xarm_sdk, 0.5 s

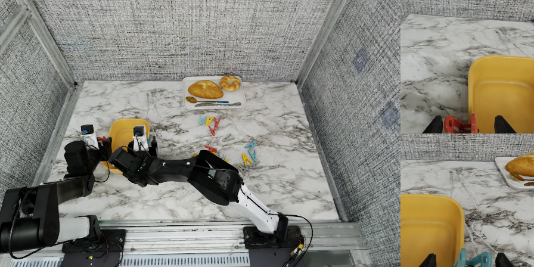R 348 149 94, 95 -3 -32, -2 -100 3, 50. L 347 317 94, 92 -6 -38, -2 -100 9, 49. Camera -158 -32 886, 56 -3 -83, -2 -100 2
right.set_servo_cartesian([348.2, 148.5, 93.8, 174.6, -71.5, 3.7])
right.set_gripper_position(461)
left.set_servo_cartesian([346.8, 317.0, 94.4, 167.1, -66.9, 10.5])
left.set_gripper_position(458)

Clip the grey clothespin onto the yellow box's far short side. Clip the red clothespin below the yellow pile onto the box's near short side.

right.set_servo_cartesian([339.5, 127.7, 138.7, 184.1, -64.2, -3.3])
right.set_gripper_position(466)
left.set_servo_cartesian([326.7, 300.3, 139.0, 191.1, -65.4, -17.2])
left.set_gripper_position(466)
